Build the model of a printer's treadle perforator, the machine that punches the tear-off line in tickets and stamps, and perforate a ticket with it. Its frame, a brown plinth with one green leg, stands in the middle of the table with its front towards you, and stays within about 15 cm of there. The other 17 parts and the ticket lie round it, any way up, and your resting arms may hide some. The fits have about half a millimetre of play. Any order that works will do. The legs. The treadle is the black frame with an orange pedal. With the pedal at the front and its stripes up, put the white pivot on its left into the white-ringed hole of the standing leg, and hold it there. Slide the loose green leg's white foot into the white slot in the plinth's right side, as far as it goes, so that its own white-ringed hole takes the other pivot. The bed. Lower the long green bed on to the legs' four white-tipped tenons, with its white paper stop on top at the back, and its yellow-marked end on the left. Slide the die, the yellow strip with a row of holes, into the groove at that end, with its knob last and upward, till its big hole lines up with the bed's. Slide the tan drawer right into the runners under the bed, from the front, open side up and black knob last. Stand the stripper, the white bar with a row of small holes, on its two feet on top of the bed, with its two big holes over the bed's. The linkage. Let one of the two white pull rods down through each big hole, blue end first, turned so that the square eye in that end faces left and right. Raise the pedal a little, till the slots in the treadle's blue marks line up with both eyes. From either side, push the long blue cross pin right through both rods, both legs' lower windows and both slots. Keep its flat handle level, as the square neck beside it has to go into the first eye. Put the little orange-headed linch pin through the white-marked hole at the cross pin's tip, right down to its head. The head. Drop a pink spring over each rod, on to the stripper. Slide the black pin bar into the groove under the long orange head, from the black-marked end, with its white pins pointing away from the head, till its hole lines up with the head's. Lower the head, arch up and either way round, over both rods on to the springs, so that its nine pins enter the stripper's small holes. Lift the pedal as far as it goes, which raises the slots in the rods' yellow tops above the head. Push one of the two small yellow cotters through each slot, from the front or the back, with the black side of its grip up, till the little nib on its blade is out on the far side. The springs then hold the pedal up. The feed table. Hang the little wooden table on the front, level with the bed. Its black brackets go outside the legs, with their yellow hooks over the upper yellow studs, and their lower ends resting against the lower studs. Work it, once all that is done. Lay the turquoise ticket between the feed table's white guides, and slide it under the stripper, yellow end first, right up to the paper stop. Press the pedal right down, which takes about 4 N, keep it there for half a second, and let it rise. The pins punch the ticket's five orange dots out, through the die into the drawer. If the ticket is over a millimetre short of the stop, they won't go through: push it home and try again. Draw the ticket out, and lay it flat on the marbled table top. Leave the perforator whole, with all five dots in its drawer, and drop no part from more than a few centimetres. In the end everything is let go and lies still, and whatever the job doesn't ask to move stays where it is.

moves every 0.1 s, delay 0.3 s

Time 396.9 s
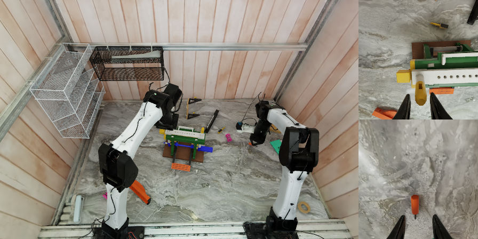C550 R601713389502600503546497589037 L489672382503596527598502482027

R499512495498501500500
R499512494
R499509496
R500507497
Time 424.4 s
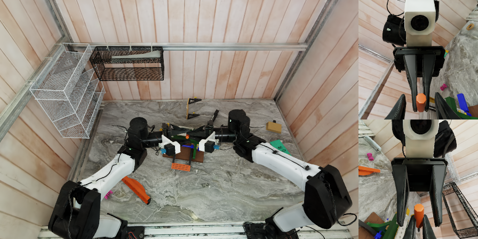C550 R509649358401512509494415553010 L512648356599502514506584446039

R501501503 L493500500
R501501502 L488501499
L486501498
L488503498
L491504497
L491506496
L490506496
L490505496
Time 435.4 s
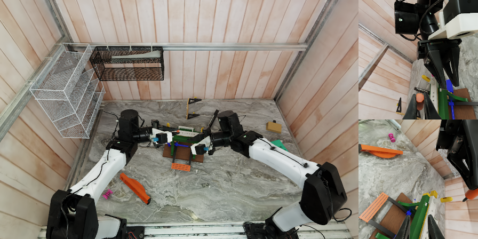C550 R510666358412545513475431568024 L502649362596515524507570429010

R484507509502500494500 L476525499470493505491
R485508509502500494500 L474528498468492505491
R485508510502500494500 L472532503468490505491
R484508511502499494500 L471534508470489504491
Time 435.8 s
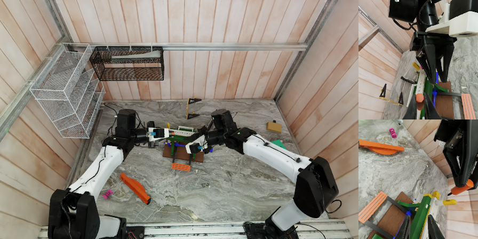C550 R507668360414550513471432568024 L496655363593526525509551414010

R484507510503499494500 L473540510470489503491
R484507509503499494500 L474546511469488502491
R485508509503499494500 L480548511471490501491
R485507510503499494500 L484547512473491500491
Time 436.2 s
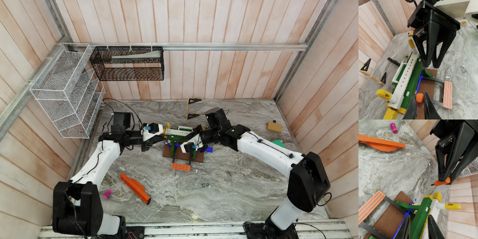C550 R503670362417554512467433567024 L488666365589537525517523404010

R488506508502499496500 L491540518482493498491
R492505505502500497500 L495534525490495496491
R494503503 L500525526496497495491
R494502503 L504519524499499494491
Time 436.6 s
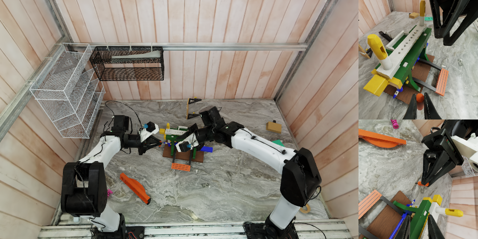C550 R500672364419558512462434565024 L482683369587545521527494404010

R494502503 L506509520501501493491
R494501503 L509502517502502491491
R495501502 L510494516505503491491
R497501502 L510489517507504491491
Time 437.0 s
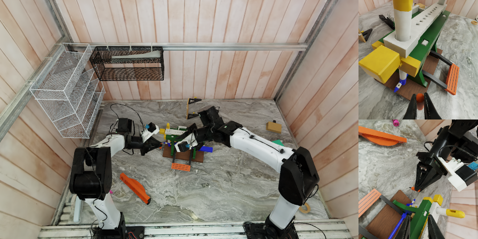C550 R500673365420559512462434565024 L481696375586546521531483406010

L511486516509505491491
L511485516510506491491
L511485514511506492491
L511485514511506492491
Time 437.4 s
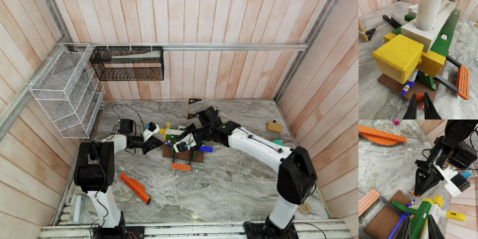C550 R498673365421559513461434564024 L482699380588542522531483407010

L511484512511506492491
L511485511510506492491
L509486508507506494491
L507487505506505495491
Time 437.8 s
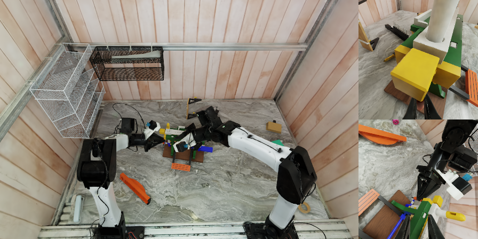C550 R498673365421559513461434564024 L484698384590536523528489405010

L506487503504504496491
L505489501503504496491
L505490500502504497491
L505491499502504497491
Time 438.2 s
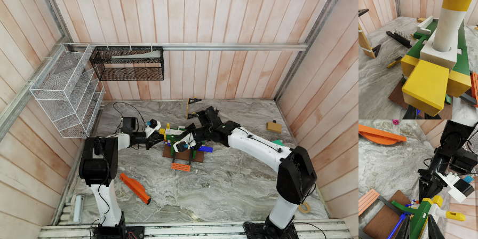C550 R498673365421559513461434564024 L486697387592532523526493404010

L504493499502503497491
L502497498
hold
hold
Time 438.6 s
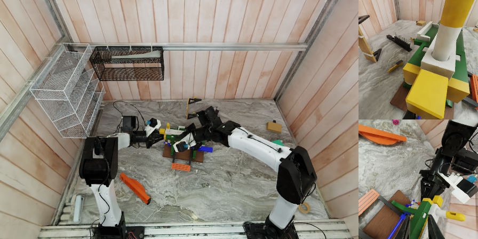C550 R498673365421559513461434564024 L486695387593530522525494403010

hold
hold
hold
L499502501
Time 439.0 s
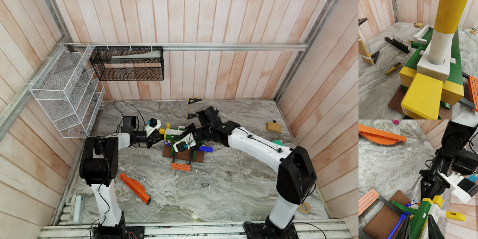C550 R498673365421559513461434564024 L487695387594528520523494403010

L498504502500500500491
L498505502
L498505502499501500491
L498503501
hold
L499501498
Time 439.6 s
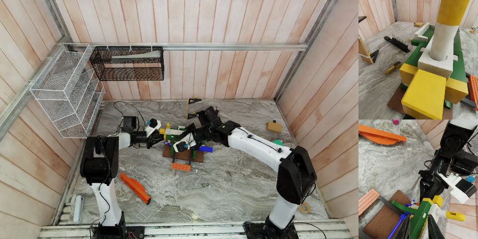C550 R498673365421559513461434564024 L487696387594528520523493403010

L499501498
L499501498
hold
hold
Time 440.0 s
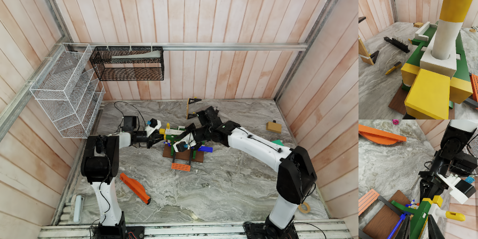C550 R498673365421559513461434564024 L487696387594528519522494402010

hold
hold
hold
hold
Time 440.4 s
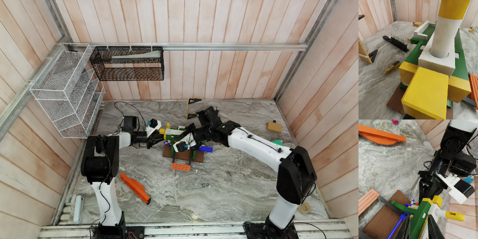C550 R498673365421559513461434564024 L487697387594528519521493403010

L499500501
L499500501499499500491
L498500501
hold
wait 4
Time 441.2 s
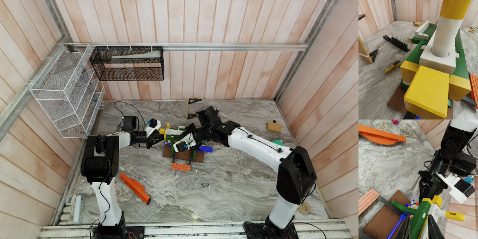C550 R498673365421559513461434564024 L487697387594528519522493403010

L500501500
L500502500
L500503500499500499491
L500504500
L500506500
L500506500
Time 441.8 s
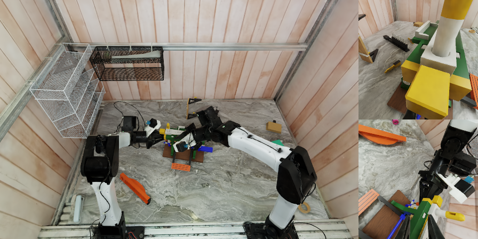C550 R498673365421559513461434564024 L487697387594528519522492403010

L500507500
L500508499
L500507499
L500507499
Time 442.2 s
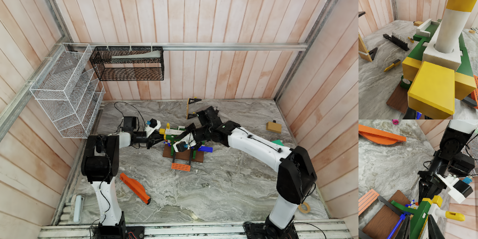C550 R498673365421559513461434564024 L487698387594528519522491403010

L500506499
L499506499
L499506499
L499506499
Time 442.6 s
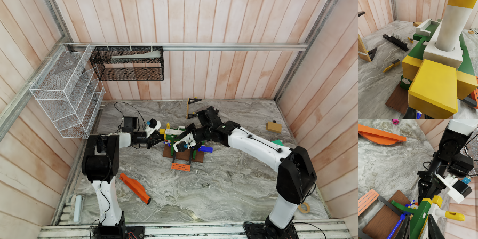C550 R498673365421559513461434564024 L487698387594527518522490403010

L500506499
L499505499
L500504500
hold
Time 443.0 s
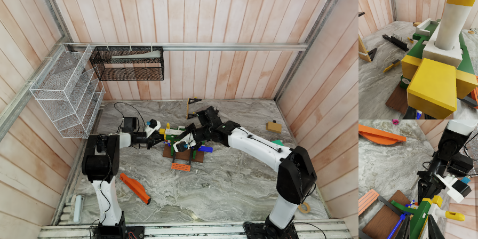C550 R498673365421559513461434564024 L487698387595527518521491403010

hold
hold
L500502501501500501491
L500503502503500500491
